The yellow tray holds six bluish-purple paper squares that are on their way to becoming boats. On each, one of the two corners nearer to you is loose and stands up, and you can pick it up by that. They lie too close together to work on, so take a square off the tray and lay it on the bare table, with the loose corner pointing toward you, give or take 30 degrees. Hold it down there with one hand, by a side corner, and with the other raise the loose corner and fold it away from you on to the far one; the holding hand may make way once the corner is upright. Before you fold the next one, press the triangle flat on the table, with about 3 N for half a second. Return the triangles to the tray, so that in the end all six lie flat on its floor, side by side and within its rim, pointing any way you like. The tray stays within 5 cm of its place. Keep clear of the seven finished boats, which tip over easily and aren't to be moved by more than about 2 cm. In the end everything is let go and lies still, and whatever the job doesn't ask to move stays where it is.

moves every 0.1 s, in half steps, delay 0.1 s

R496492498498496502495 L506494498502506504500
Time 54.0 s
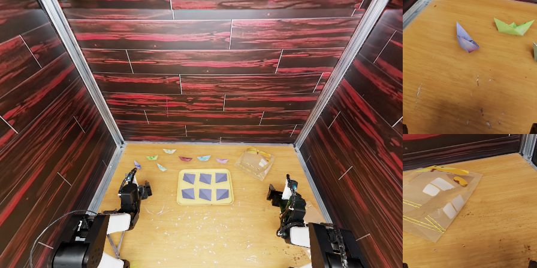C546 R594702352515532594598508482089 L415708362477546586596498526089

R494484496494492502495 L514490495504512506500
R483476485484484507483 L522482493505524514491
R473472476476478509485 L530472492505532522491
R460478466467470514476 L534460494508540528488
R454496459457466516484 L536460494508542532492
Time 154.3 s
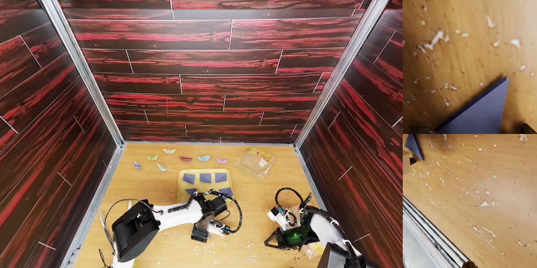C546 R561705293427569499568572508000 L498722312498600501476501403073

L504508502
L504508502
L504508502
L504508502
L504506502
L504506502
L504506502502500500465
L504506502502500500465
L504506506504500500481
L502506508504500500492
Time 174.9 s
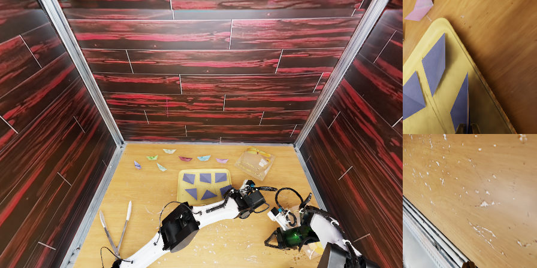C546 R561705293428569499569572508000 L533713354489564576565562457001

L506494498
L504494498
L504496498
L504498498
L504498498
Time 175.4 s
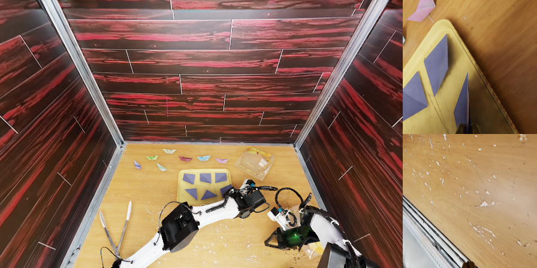C546 R561705293428569499569572508000 L533712354489564576566562457001

L504500498
L500504496
L498506498
L498506500
L496506500
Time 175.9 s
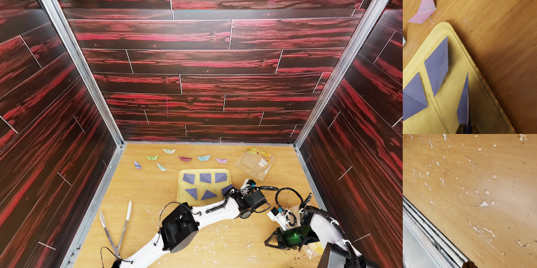C546 R561705293428569499569572508000 L534711353490563577566562458001

L496506500
L496506500
L496506500
L496506500
L496506500
L498504500
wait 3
L502482502502500496500
L504462502504500494500
L501440484504516494500
L498418466502532496500
L481422451502542496500
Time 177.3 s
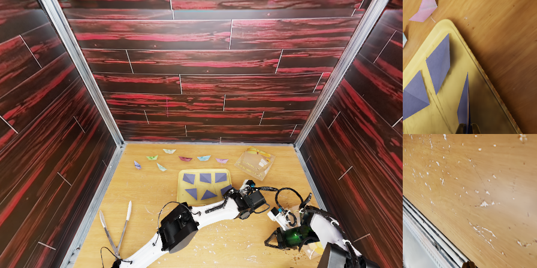C546 R561705293428569499569572508000 L531710352490563577564563456001

L483434445502548492500
L483464449499546490500
R489500513500496502500 L479486451498544492500
R479498525502494502500 L479494451498544492500
R472496540504492504500 L475492445500546492500
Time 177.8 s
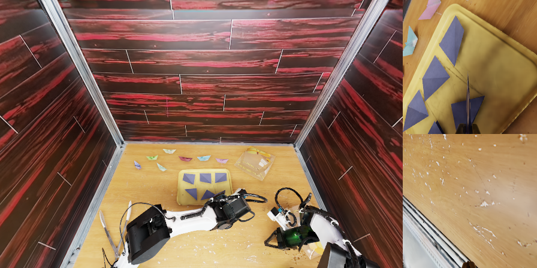C546 R561705293428569497568572508000 L519703341506564576550564442001

R480494537506498504500 L498482462499536490500
R464496542504492504500 L500478462501536488500
R444498541502484502500 L494480458501538488500
R425500546502476502500 L467490444500542492500
R421500553504478502500 L465486444498544492500
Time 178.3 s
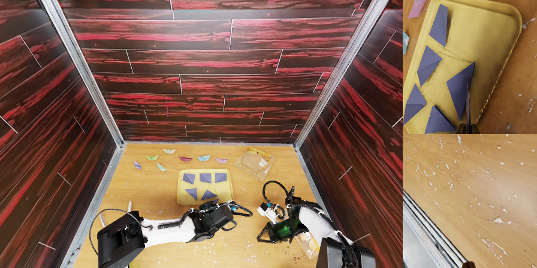C546 R553705297429569488567572517000 L509704332519565573538564433001

R421502557504478502500 L471480448499544490500
R417502559504478502500 L469482450500544492500
R441502547504488502500 L486486465500534492500
R438500542502486502500 L493494456500532494500
R432498538500480502500 L495502448498532494500
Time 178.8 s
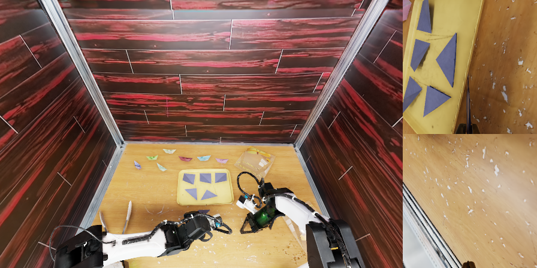C546 R539706305433570475563571530000 L498702322534565567524563426001

R424500540500474504500 L488510439498532496500
R420500541500470504500 L498520438498526496500
R420500539498472504500 L513530443498516496500
R418498537498470504500 L517542449498508496500
R418504531498468502500 L518538461500504494500
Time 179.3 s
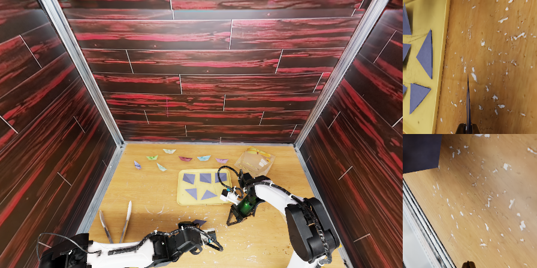C546 R525707313439570463557571541000 L493707311541567562513563423001

R419508525498468502500 L520532473500500492500
R423514522498468502500 L525522481499500488500
R450512509498478502500 L525510489499498488500
R460516500500486502500 L522502491497500488500
R466518494502492504500 L520496493497500488500
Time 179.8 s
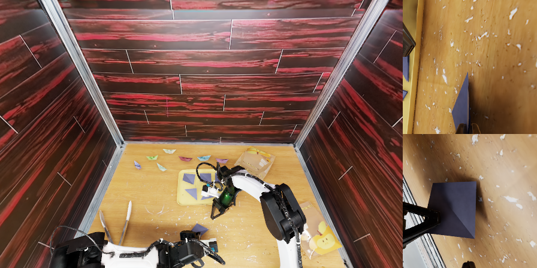C546 R510708319446569452547572551000 L495713306542567562512563423001

R460522500504494504500 L518496493497502490500
R470526498 L516498493498502492500
R484526497500500502500 L514500493498502494500
R496524496498502500500 L512500495498502494500
R501526490494502498500 L512502495498502494500
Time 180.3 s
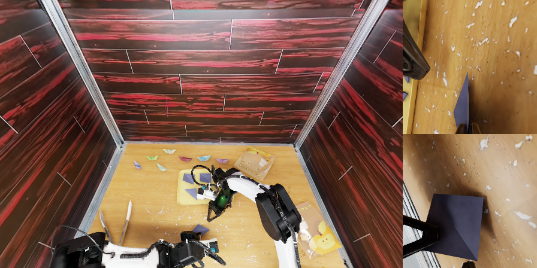C546 R506711318448570451545571554000 L496713305543566562514563423001

R499522490494502498500 L510502495
R498518494 L508508498
R498516496 L506516500
R496514496 L504520500
R496514496 L504516502
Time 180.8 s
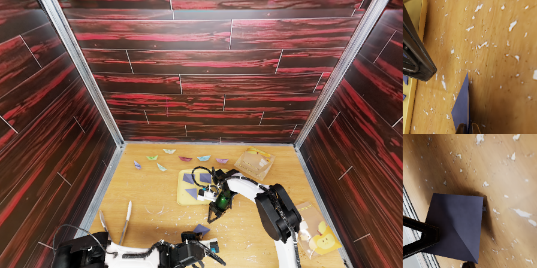C546 R506712317448570450546572553000 L497714305544565562515563424001

R496514496 L504508500
R496512496 L506502500
R496508498 L506502500498504500525
R496502498 L504502498498504500525
R496498498 L504504498498504500514
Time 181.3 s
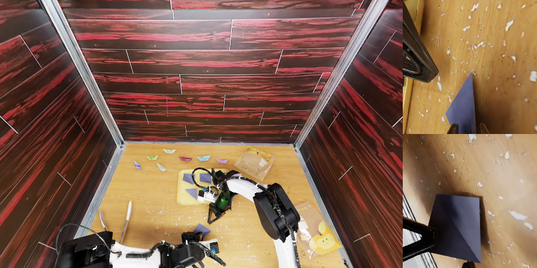C546 R506714316448569450546572552000 L497715305545564562516562423019

hold
hold
hold
L496502502
L496500502
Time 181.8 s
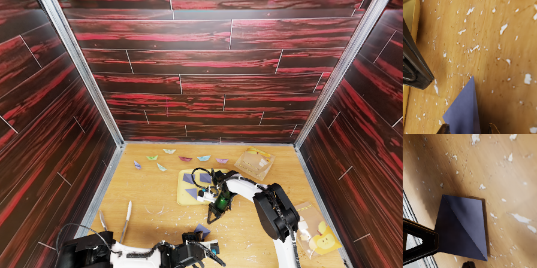C546 R506714316448569450546572551000 L498715305547565560515562423026

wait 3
R498504498
R496508494502500502500
R492512492
R490512493504500504500
R490504501506500504500
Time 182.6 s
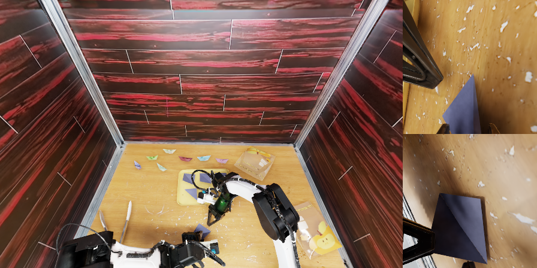C546 R506716314448569449546573551000 L497716305546565560514562423026

R490504503506500504500
R488504503506502504500
R488508501504502504500
R488508499
R488502503504500504500
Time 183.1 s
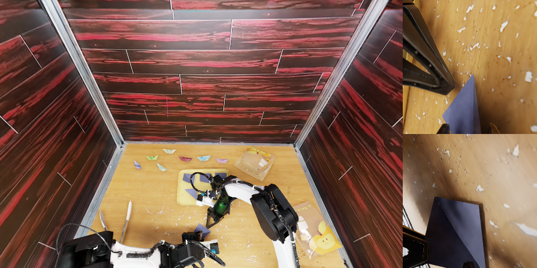C546 R505719313448569449546573551000 L497716305546565560514562423026

R490504503
R490508501
R492508498
R494506500
R494502502
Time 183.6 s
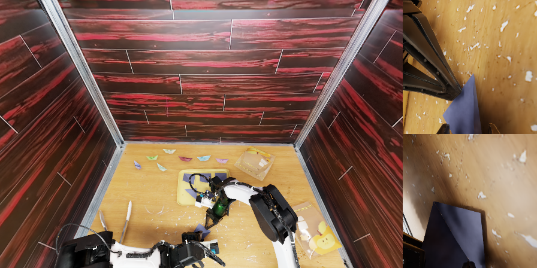C546 R503720312447569450545572552000 L497715305546565560514562423026

R496500504
R496500504
R498500504
R498500504
R500506500500500498500
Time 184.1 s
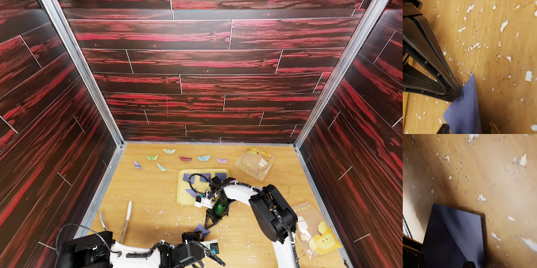C546 R503720313447569450545572552000 L497715305546565560514562423026

R500512500
R502516498498500496500
R504520496496500496500
R504520496494500494500
R506518496496500494500
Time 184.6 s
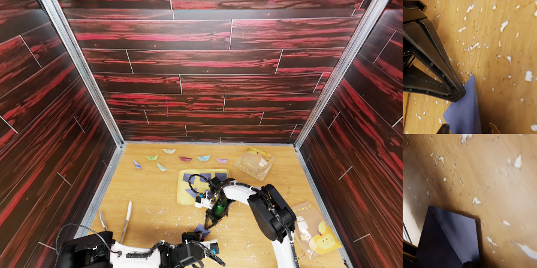C546 R503721312447568450545573552000 L497715305546565560514562423026

R506520496496500494500
R500500500500500500500
hold
hold
hold
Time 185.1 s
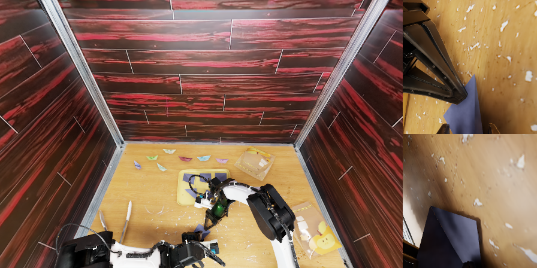C546 R502722312446567449545574550000 L497715305546565560514562423026

R502502500 L507482510
R502506500 L513462517502500496500
R502504500 L511464523
R502504500 L509474524500502498500
R502504500 L499494526498504504500
R502504500 L496502530496506506500
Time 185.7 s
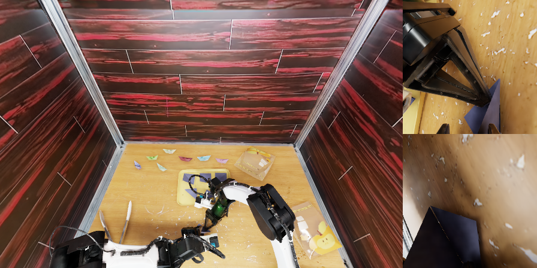C546 R502722312446567449545574550000 L497711310545563563518562424026

R502504500 L501500526498508504500
R502504500 L507498520498510502500
R504504500 L511496511500508500500
R504504498 L510496507500506500500
R504504498 L512494503
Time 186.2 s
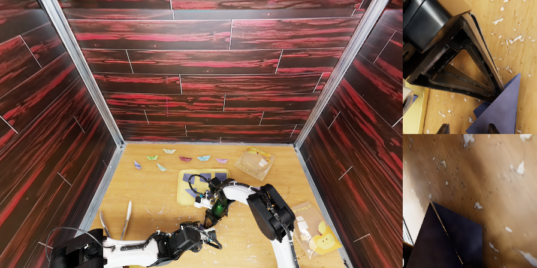C546 R502722312446567449544574551000 L495712314544566561516561422026

R504504498 L512494503
R509478510504504500500 L512494503
R513454523508506504500 L512494503
R536438532510506501500 L504508500
R554424537508504500500 L496526496498504504500
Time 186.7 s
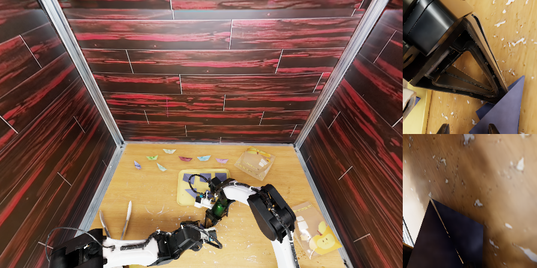C546 R503721313446568450545573551000 L495711315545565561515562423026

R567420542508502500500 L488540495496504506500
R573432524508506502500 L486542497496502506509
R580448499508512504500 L490536499498502504509
R583460481506516504500 L498526500
R581466477506520504500 L500520502
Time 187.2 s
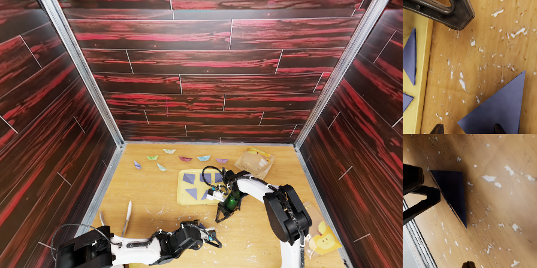C546 R517713316445570455551571548000 L495715316543567561514562423034

R577470482508522506500 L500518502500502498500
R577470484510524505500 L498518502
R552474495512516505500 L498518498
R550474495510516505500 L496516496498504498500
R555476487508516504500 L498516494
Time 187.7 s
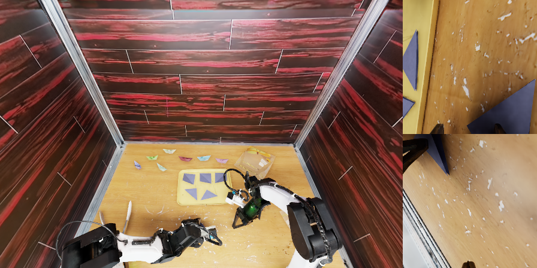C546 R533710310439571464559571539000 L496716318544565562515563423034

R567474474504520504500 L498514494
R557472481504518504500 L498514494
R549472483506514504500 L496514494
R541476484504512506500 L496514494
R539476484504512506500 L496514492
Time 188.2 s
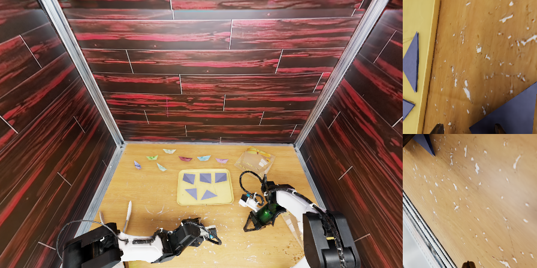C546 R545708306435571473564570531000 L496716318545565561515562423034

R535478488504510506500 L496514492
R527478490506506506500 L496514492
R522480491506504504500 L496514492
R518480491506504504500 L496510492
R516484493504506504500 L498506496
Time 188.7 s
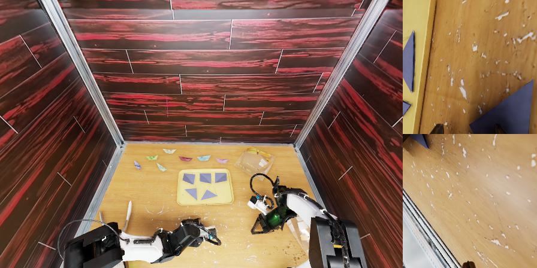C546 R551707304433571478566571526000 L496717318546565561515562423034

R516486497504506506500 L498506496
R516488499504508506500 L498506496
R514488499504506504500 L498504496
R508488500504504504500 L498504496
R502486500 L498504496
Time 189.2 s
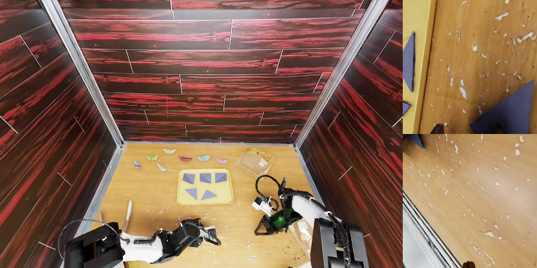C546 R554707303431570481566571523000 L496717318546565561515562423034

R500486502 L498504496
R500484502 L498504496
R500484502 L498504498
R500484502 L496504498
R500486502 L496504498
R498490504 L498504498
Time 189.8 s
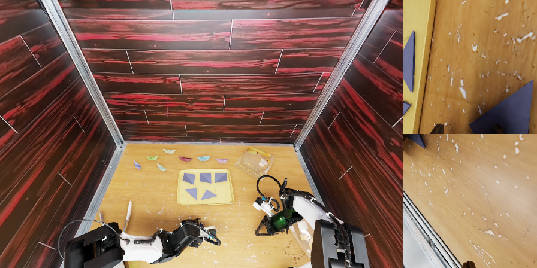C546 R555706302431570482566571523000 L496717318546565561515562423034

R498492504 L498504498
R496494506 L498504498
R496494506 L498504498
R498496508 L498504498
R498496506 L496504498
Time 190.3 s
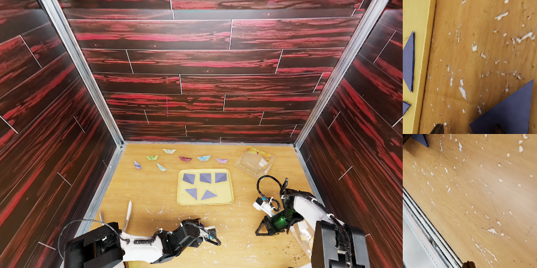C546 R555705302430570482566572524000 L496717318546565561515562423034

R500498506 L496504498
L496504498
L498504498
L498502498
L498502500
L496502500
L498502500
hold
L498504498
L498504500
hold
L498504500
L498504498
L498504498
L498504498
L498504498
L498504498
L498504498
L498504500
L498504500
L498504500
hold
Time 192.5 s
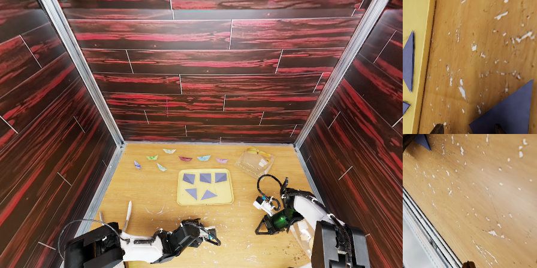C546 R555705303430569483565572524000 L496717318546565561515562423034

hold
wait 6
L504478502504500492500
L510454503507500484500
L512454501491500490500
L514456503474502497500
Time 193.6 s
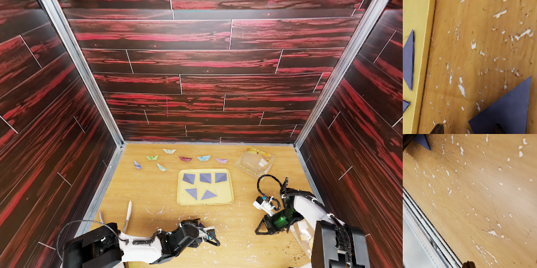C546 R555705303430569483565572524000 L495717317546565560514561422034

L522460505462504502506
L524462507456504503506
L524464503454506503511
L526470501452506505508
L524478501452508507512
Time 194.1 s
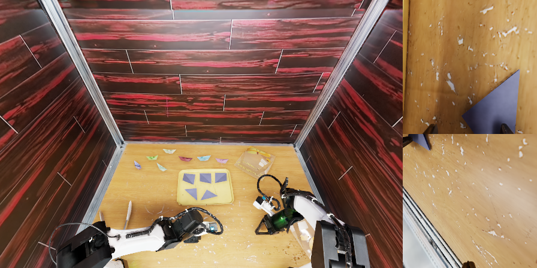C546 R555705303430569483565572524000 L495716316540583539508539408045

L522480499452508507508
L518486497456508505514
L516492497460510502510
L516496497472508500514
L518496503486508497509
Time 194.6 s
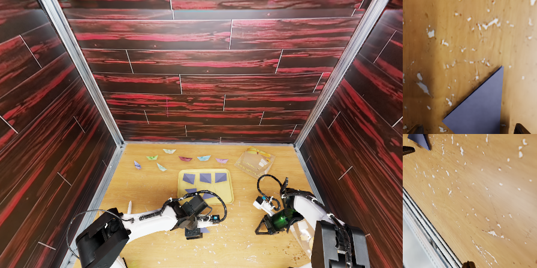C546 R555705303430569483565572524000 L495720315530595509505507400067

L525482509497506490505
L531472520505506486500
L533468524509504485500
L534468528511504485500
L534466530511502485500
